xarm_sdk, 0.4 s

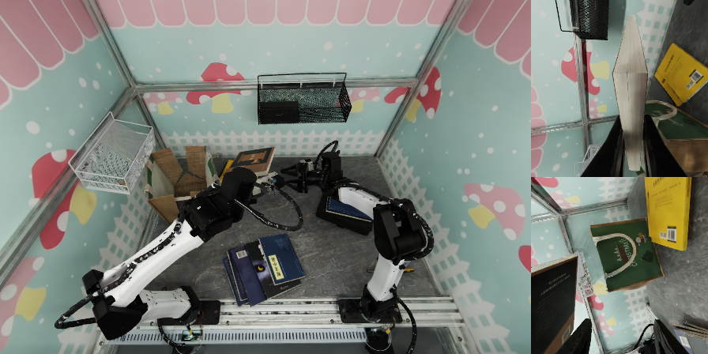R 427 -34 217, 27 93 -24, -23 -18 -96, 54. L 314 97 368, 92 -15 -37, -39 -20 -90, 14. Camera -129 47 890, 64 0 -77, -1 -100 0
right.set_servo_cartesian([426.7, -33.7, 216.7, -104.3, 9.8, -18.5])
right.set_gripper_position(490)
left.set_servo_cartesian([313.5, 96.8, 367.7, -112.4, -14.0, -93.4])
left.set_gripper_position(126)

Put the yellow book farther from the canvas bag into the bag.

right.set_servo_cartesian([508.9, 14.5, 115.7, -110.5, 2.4, -19.0])
right.set_gripper_position(492)
left.set_servo_cartesian([308.6, 192.1, 414.1, -121.1, -17.6, -78.9])
left.set_gripper_position(0)
